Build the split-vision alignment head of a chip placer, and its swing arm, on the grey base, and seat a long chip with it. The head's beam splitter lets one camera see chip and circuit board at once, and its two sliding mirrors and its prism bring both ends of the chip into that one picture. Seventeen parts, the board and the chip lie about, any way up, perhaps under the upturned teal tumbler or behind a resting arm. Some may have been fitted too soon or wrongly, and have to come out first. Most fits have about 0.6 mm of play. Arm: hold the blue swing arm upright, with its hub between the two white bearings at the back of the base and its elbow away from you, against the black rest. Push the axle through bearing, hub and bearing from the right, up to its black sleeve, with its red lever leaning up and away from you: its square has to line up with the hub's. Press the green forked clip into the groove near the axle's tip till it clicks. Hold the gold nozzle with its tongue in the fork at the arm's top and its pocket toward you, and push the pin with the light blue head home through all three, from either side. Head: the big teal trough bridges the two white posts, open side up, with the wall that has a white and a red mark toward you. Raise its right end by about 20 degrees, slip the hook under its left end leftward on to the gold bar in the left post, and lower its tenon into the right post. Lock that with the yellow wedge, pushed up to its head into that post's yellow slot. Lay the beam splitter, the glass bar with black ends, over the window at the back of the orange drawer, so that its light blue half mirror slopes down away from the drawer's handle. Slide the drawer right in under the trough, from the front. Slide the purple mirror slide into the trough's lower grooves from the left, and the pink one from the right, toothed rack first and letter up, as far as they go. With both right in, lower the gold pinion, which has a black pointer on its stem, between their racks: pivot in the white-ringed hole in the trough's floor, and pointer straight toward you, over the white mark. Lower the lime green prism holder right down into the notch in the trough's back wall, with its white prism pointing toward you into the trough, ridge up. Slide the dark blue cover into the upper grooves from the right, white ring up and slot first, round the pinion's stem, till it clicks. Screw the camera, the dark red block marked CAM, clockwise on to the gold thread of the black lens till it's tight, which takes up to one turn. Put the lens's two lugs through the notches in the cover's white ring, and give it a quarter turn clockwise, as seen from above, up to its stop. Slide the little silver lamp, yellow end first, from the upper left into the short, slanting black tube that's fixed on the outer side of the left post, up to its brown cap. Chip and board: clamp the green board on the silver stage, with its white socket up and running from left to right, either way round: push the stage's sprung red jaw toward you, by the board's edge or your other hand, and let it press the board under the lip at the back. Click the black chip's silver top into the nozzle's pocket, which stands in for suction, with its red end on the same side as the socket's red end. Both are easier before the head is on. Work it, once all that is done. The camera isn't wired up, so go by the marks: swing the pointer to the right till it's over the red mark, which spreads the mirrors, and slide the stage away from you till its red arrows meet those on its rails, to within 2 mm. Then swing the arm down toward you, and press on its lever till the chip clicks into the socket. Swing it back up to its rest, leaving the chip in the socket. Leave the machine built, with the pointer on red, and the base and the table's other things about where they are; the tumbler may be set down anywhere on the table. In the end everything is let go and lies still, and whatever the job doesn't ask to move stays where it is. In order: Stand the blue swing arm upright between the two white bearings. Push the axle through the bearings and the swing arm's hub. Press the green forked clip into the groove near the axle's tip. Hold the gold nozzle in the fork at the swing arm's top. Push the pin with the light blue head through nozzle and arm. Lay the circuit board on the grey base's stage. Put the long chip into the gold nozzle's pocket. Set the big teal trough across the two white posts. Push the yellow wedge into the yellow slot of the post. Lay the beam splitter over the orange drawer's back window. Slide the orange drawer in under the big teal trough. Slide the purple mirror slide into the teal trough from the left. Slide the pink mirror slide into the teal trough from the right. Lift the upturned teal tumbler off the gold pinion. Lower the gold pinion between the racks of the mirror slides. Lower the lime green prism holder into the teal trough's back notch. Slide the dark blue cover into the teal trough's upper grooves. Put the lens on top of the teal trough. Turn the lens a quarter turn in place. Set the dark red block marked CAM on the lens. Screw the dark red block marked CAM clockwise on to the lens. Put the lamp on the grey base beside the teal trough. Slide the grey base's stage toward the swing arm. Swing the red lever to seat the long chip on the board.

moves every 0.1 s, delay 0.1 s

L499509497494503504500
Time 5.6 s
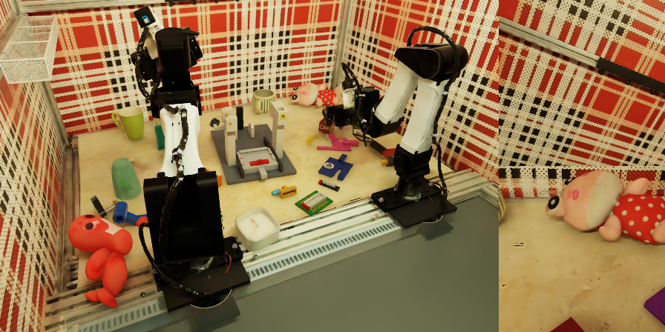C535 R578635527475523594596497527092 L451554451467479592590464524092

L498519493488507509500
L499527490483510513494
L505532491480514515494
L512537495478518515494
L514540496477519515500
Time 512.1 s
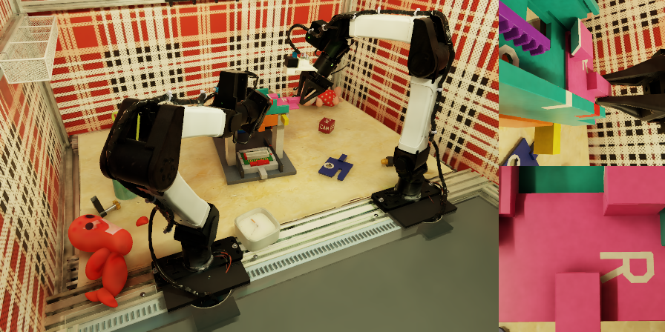C535 R540611491447584486475501597018 L513603465549528583542409506031

R491500498
R492500498
R494500499
R494500499
R494500499
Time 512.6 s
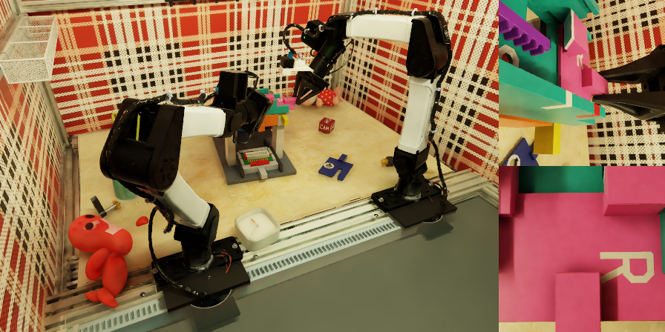C535 R536611491447584486475501597018 L513603465549528583542409506031

R495500499
R497500500
hold
hold
hold
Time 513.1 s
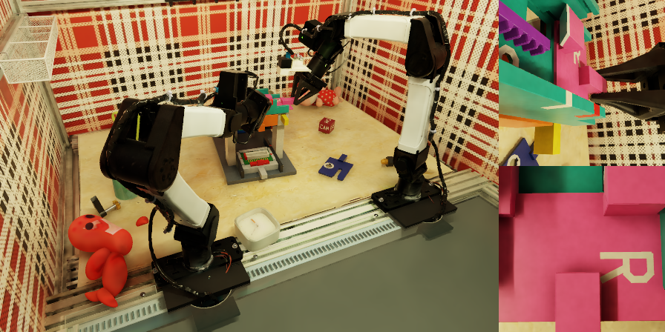C535 R535611490447584486475501597018 L513603465549528583542409506031

R498500500
R496500499
R494500499
R492500498
R492500498500500501490
R492500498
R493499499500500502490
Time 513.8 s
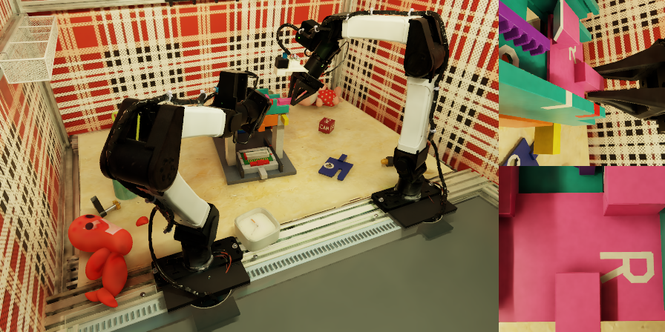C535 R532611490447584486475500597018 L513603465549528583542409506031

R493498499500499503490
R495498499
R495498499
R495498499
R495498500
R495498499
R496498500
R496498500
R496498500
R496498500
R496498500
R496498500
R496498499
R496498499
R496498500500499502517
R496498500500499502517
R497498500500499502515
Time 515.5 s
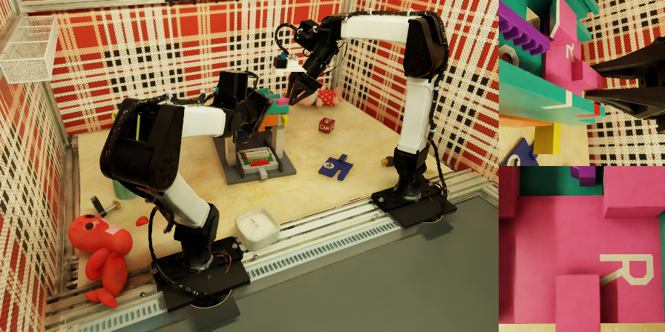C535 R530610489444582486474499597026 L513603465549528583542409506031

R509505502500502495500
R514508503500504492500
R514509503500503492500
R513508502500503492500
R511507502500503493500
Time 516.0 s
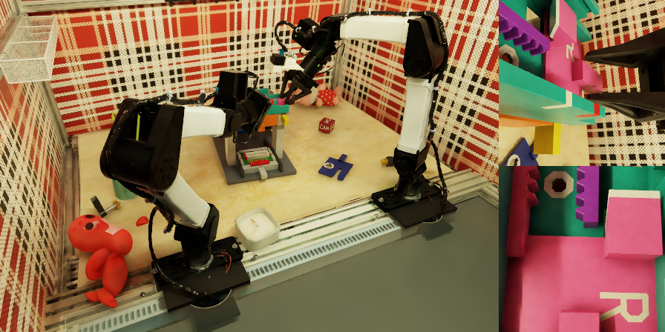C535 R528609488441579484472499596033 L513603465549528583542409506031

R508505502501502495500
R505503502501502497500
R502501502
hold
hold
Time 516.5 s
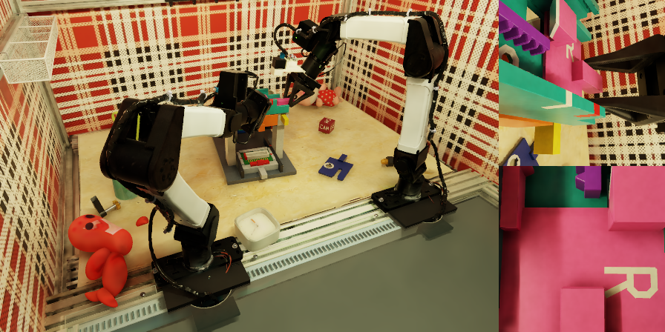C535 R530611489446583486474500597033 L513603465549528583542409506031

hold
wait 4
R502495501 L485504497496500504508
R505491502 L471507494493499507509
R508487503 L459509490490499510505
R507487501 L470504490493501508500
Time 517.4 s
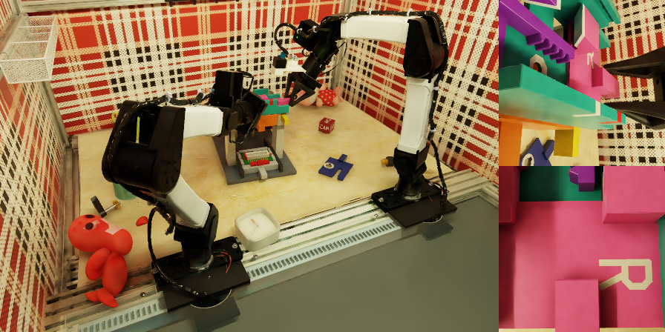C535 R531610490446583487476500597034 L505605465545534583545412512039

R509483500 L473507487491503509509
R512480499 L472513485489504510509
R514474500 L462514484487503512505
R511480497500497502500 L474509486491504509500
R506488494499497501500 L477510484490505509509
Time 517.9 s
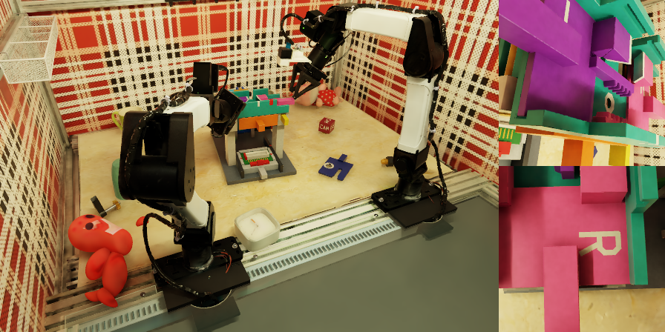C535 R535604493446583489478499597034 L491607463538547579553419522047

R503495491498496501500 L474512483489506510509
R501495492499497501500 L464513483487504511505
R500494494499497502500 L474510486490504509500
R500494495500497502500 L477514484489506509509
R499494495500497502500 L474515483488506509509
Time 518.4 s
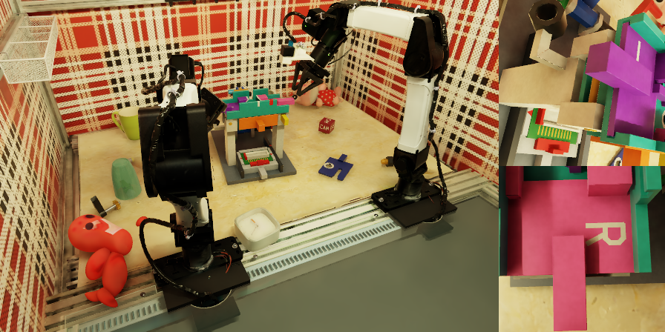C535 R536603491446583487476500597034 L478610459532561572564429531059

R499495497 L464514483486504510505
R499496498 L475510486490504508500
R500497499 L477511484489505508509
L474513483488505509509
L463513484487503510506
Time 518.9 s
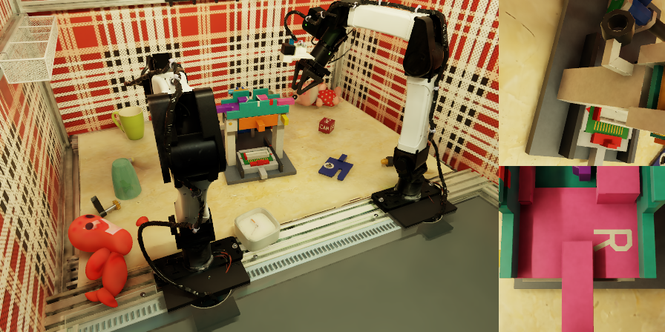C535 R536602491446583486475500597034 L465614456524573563571442540072

L474511486490503508500
L473512484489503508509
L470511483488503509509
L459512483486502511505
L471511486489502509500
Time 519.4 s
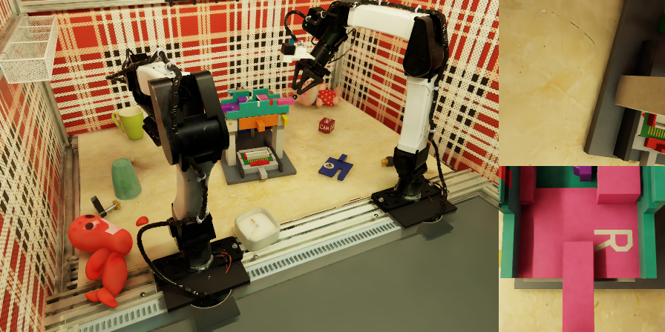C535 R536602491446583486474500597034 L452617453517582555576454545080

L472512484488503509507
L469512483488503509507
L459512483486501511500
L470510485489501508500
L471510484488502508500
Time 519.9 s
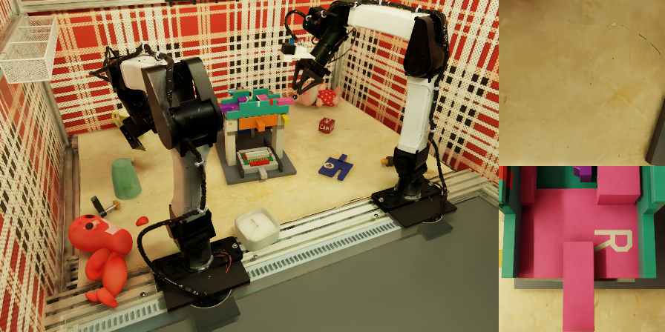C535 R536602491445583486474500597034 L437621450505590543581471550087

L468510483487502509500
L461511483486501510500
L470511485488501508500
L475510485489501507500
L479507486490501506500
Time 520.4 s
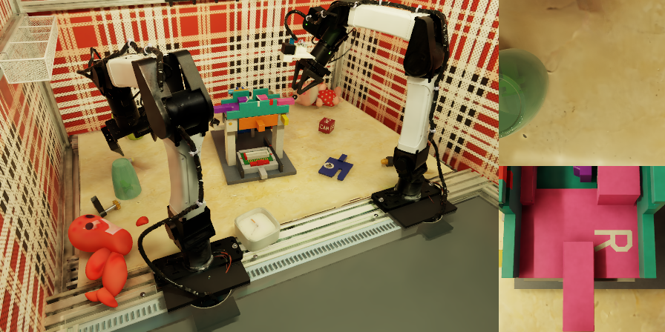C535 R536602491445583486474500597034 L426624447496594534584485552087

L478506487491500505500
L481506488492500504500
L485506489492500503500
L488505490493500502500
L489504491494500502500
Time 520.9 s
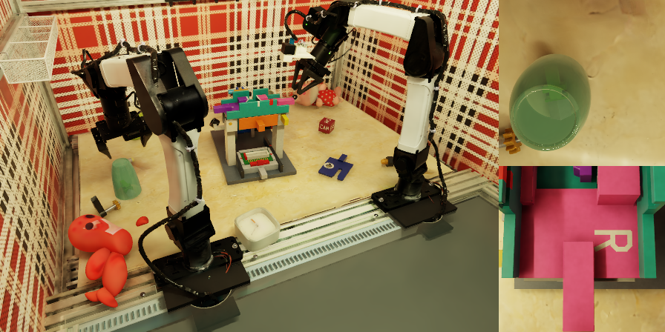C535 R536602491445582486474500597034 L418626445489596527585495553087

L490505491494500502500
L491505491495500501500
L490504492495500501500
L492503493496499501500
L495502495497500500500
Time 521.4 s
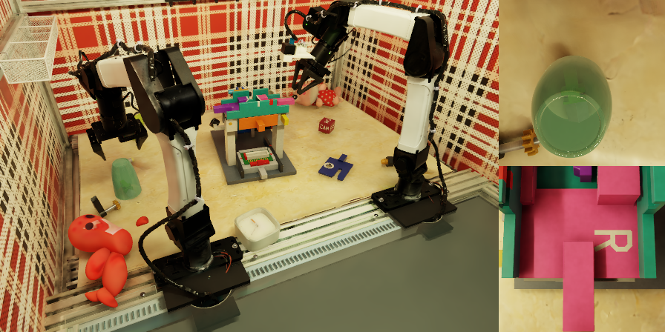C535 R536602491445583486474500597034 L415627443487596524585499553087

L498502495
L498502495
L498502496
L499502496
L500502496
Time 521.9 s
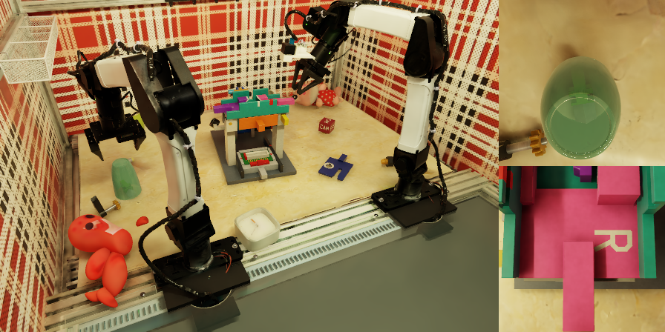C535 R536602491445582486474500597034 L414627443486596523585500553087

L501502496
L501501497
L501501498
hold
hold
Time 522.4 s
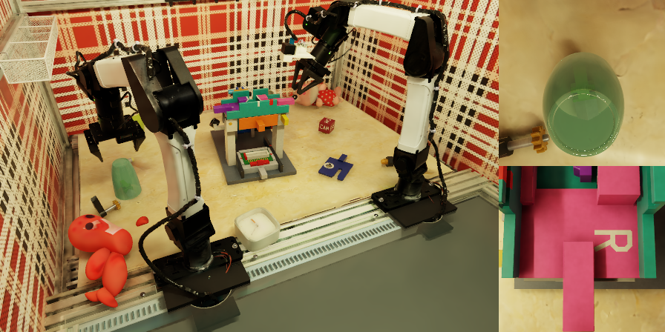C535 R536602491445582486474500597034 L414627442487597522585500553087

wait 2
L499507503
L498513507500500501500
L497520508
L497526509
L499522505
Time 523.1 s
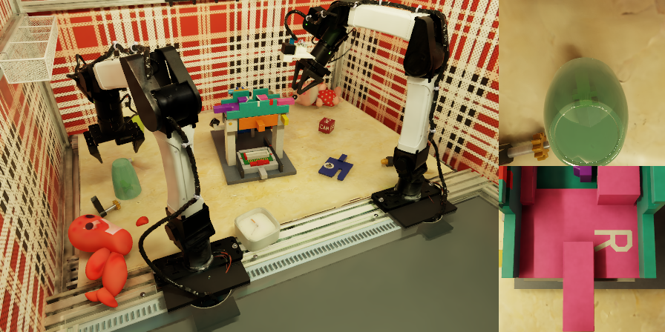C535 R536602491445582486474500597034 L413630443486597521585500553087

L499520506
L499517507
L500518506
L502517505
L502516504
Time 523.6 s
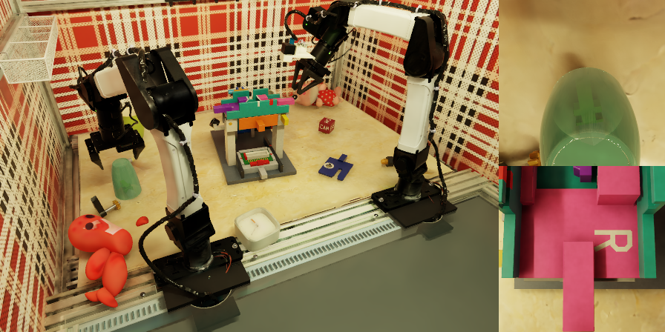C535 R536602491445582486474500597034 L411636444486597521585501553087

L502514505
L502515504
L502516504
L503515503
L503512503
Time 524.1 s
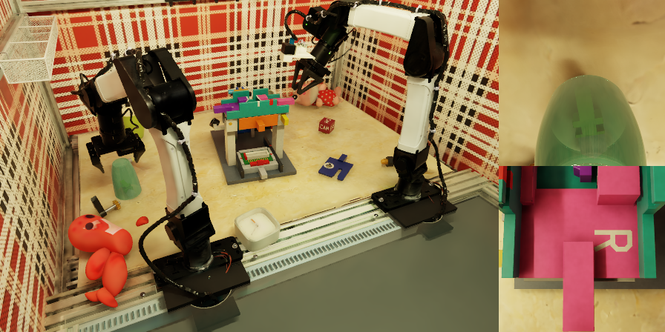C535 R536602491445582486474500597034 L411639445486597522585501552087

L504509502
L504507502
L505507501
L505507501
L504506500
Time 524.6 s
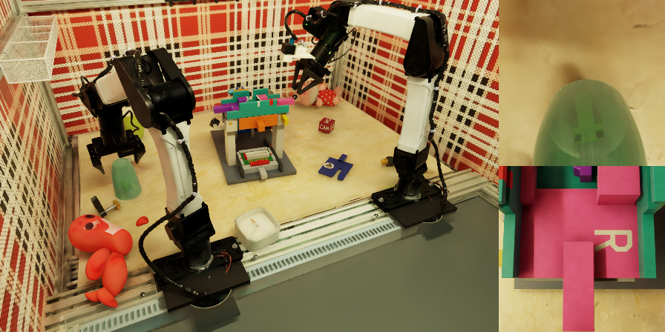C535 R536602491445583486474500597034 L411640446486597522585501552087

L502503500
hold
hold
L500501500499500500495
L500500500499500500495
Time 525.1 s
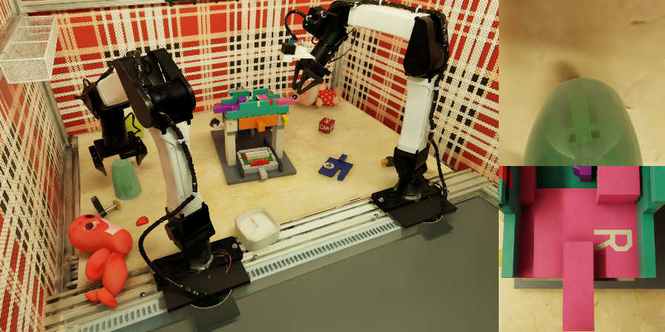C535 R536602491445583486475500597034 L412641446486597522585501553086

L500500500499500500492
L500500500500500500492
L500499500500500500492
L500499500500500500492
L500499500500500500492
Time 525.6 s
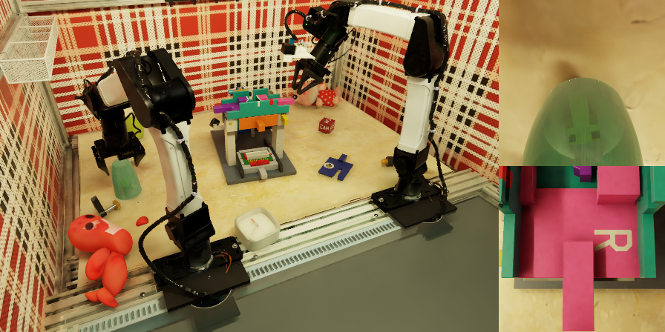C535 R536602491445583486475500597034 L412642446486597521585501553073

L500499500500500500492
L500499500500500500492
L500499500500500500492
L500499500500500500492
L500499500500500500492
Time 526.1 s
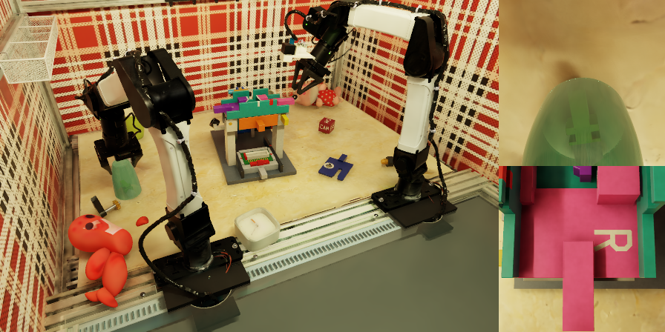C535 R536602491445583486475500597034 L412642446486597521585501553059

L500499500500500500492
L500499500500500500495
L500499500500500500495
L500499500500500500506
hold
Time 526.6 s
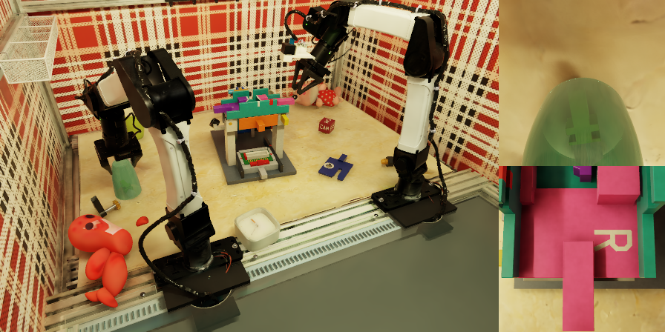C535 R536602491445583486475500597034 L412642446486597521585501553059

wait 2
L500490500
L500480500
L499463501
L499450502
L505450511
L513455519501502500500
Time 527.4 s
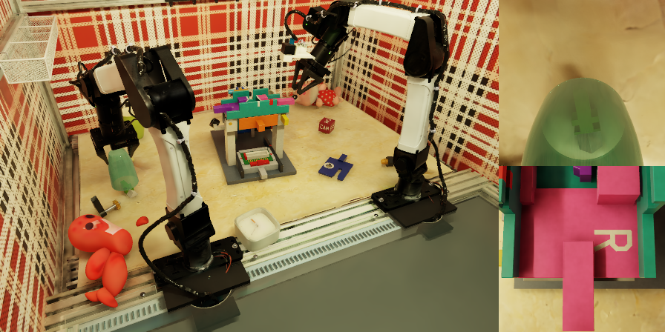C535 R536602491445583486475500597034 L411631447485597521585501553059

L521475528500506499500
L523493532499509498500
L518507526497508498500
L516510529498509499500
L514505534500510500500
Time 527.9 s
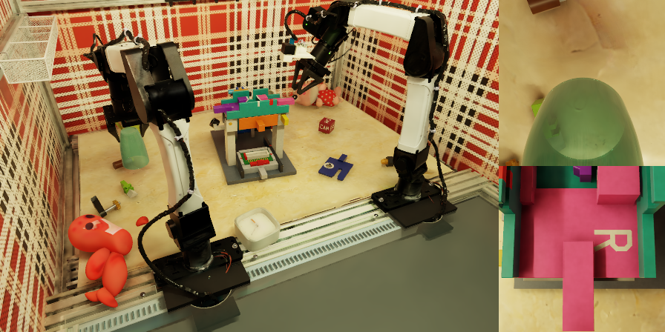C535 R536602491445583486475500597034 L419624459488597521590501544059

L510501533502510501500
L512501536502511501500
L513503537502512501500
L511502534502511501500
L514506536502512501500
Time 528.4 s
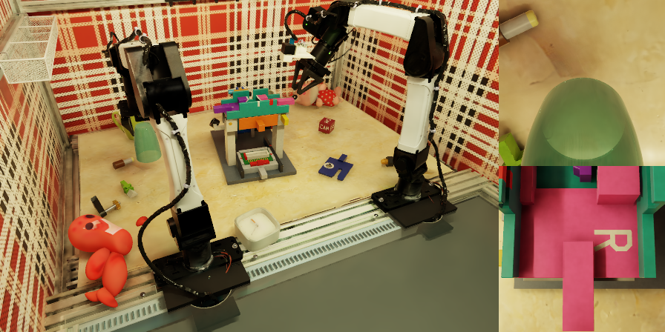C535 R536602491445583486475500597034 L425626471491597522595501532059

L514508536502513501500
L512507533502512501500
L509514526502508501500
L505518518502505501500
L502520514503502501500
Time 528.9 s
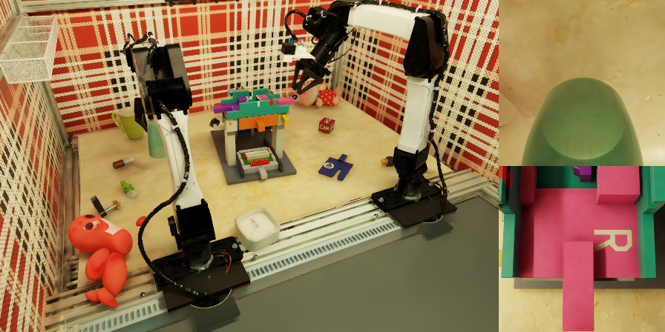C535 R536602491445583486475500597034 L431630482493597522598502520059

L500521511
L500522508
L499520507
L498517506
L498515506
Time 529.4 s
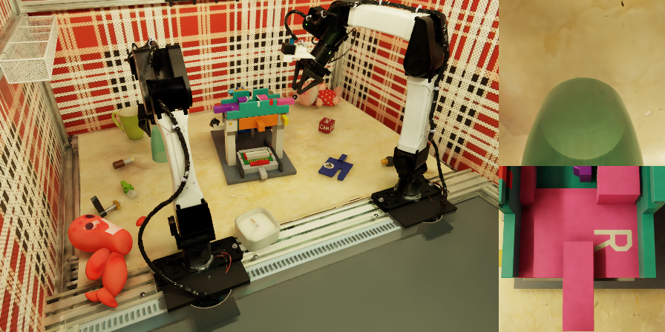C535 R536602491445583486475500597034 L432636484494597523598502518059

L498513506
L499514505
L499515504
L499514503
L499511503
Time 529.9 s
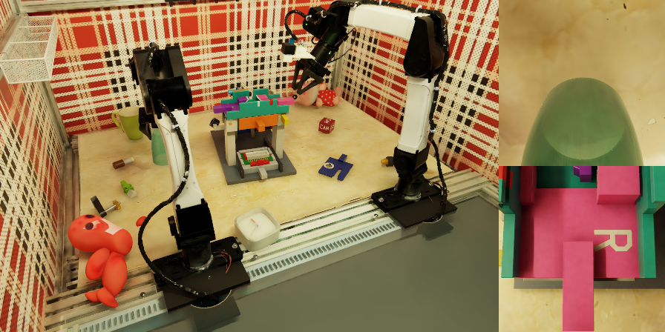C535 R536602491445583486475500597034 L431639484493597524598502518059

L499509504
L499507503
L499507503
L500507502
L500504502
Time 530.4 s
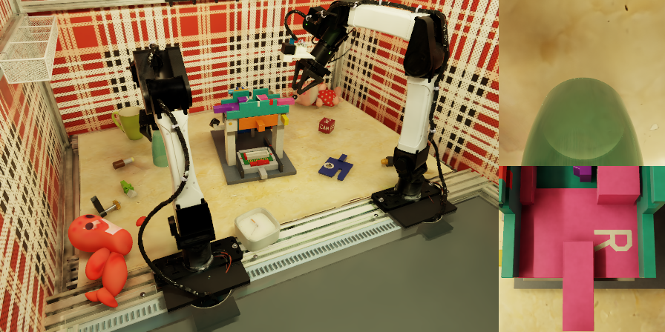C535 R536602491445583486475500597034 L431641485493597524598502518059

hold
hold
hold
hold
hold
L500501499499501499519
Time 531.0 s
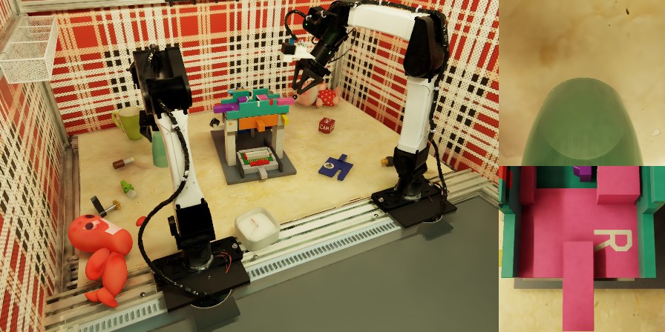C535 R536602491445583486475500597034 L431641485493597525598502518059

L500501499499501499519
L500500499499501500513
hold
hold
L500498499
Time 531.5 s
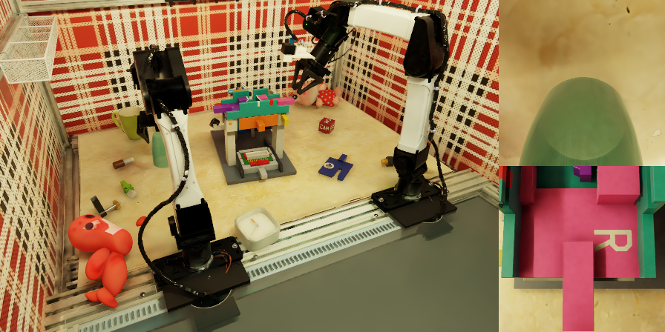C535 R536602491445583486475500597034 L431642485493597524598502518077

L500498500
L500498500
L500498501
L499498501
L499498501
L499498501
L500498501
hold
L499486497501499500500
L499473492
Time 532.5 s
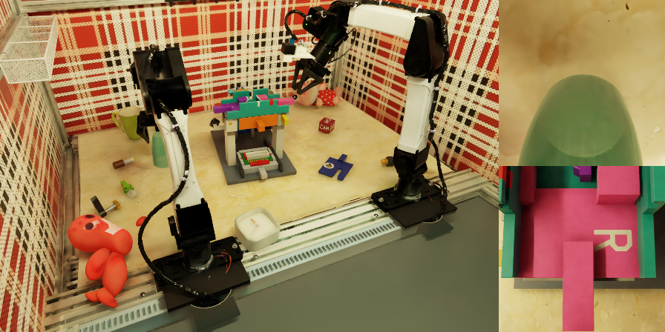C535 R536602491445583486475500597034 L431642485493597524598502517077

L496469480502495500500
L493467468503493500500
L491470464503491500500
L488482458503489500500
L488495457503488499500
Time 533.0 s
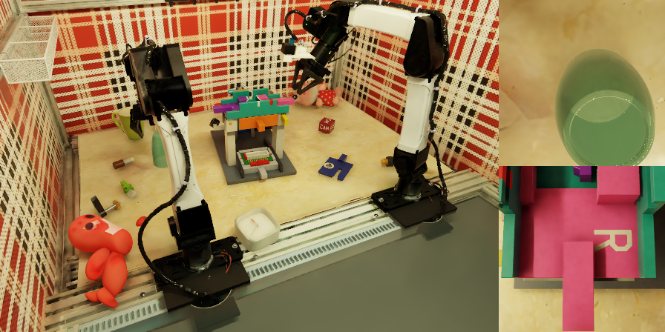C535 R536602491445583486475500597034 L429632478491596526597503522077

L487504456502487499500
L484502459504487500500
L482498462506487501500
L483497463507487502500
L483497463507487502495
